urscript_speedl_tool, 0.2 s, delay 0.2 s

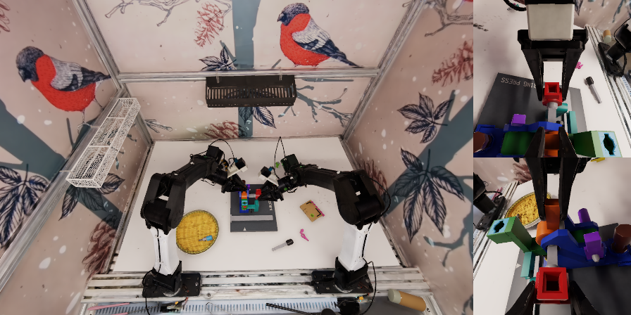R 90 786 436, -87 46 -19, -1 36 93, 30. L 20 745 451, 86 49 -16, 2 -34 -94, 14. Camera 883, -1 77 64, 100 1 0

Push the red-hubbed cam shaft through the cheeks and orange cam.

speedl(in_tool([0.006, 0.001, 0.021, 0.00, 0.00, 0.00]), a=5) # right
rq_move(182) # right
speedl(in_tool([0.000, 0.000, 0.000, 0.00, 0.00, 0.00]), a=5) # left
rq_move(225) # left
